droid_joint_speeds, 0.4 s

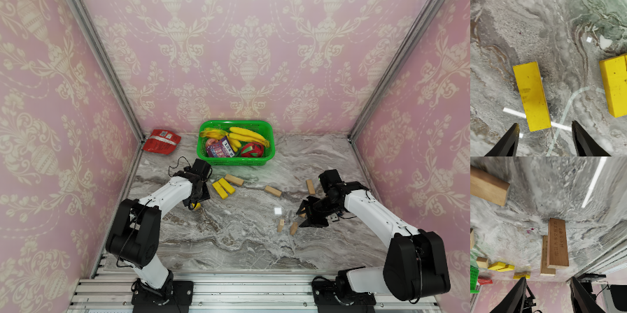R joints 9 80 52 -55 -30 98, 226 -185 102, 0 50 -86, -100 -3 -2, 48. L joints -19 96 62 -42 -11 -38, 335 222 67, 29 10 -95, 35 -94 1, 54. Camera -109 58 897, 62 0 -78, 0 -100 0

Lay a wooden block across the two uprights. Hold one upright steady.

[0.18, 0.29, 0.46, -0.33, 0.34, -0.49, 0.49, -0.22, -0.19, -0.20, 0.22, 0.01, 0.32, 0.43]
